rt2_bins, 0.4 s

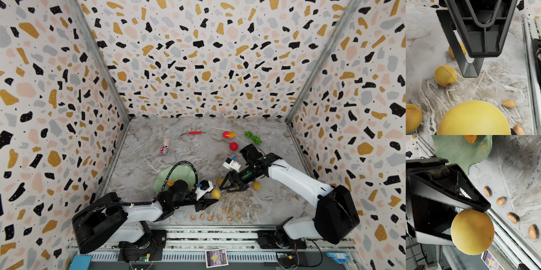R 165 -55 160, -28 77 -58, 16 -56 -81, 65. L 149 -4 120, 21 -94 -27, -97 -24 9, 44. Camera -137 54 876, 65 -1 -76, 0 -100 1

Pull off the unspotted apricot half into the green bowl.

0 127 133 124 128 128 128 76 128 128 126 129 129 129 136
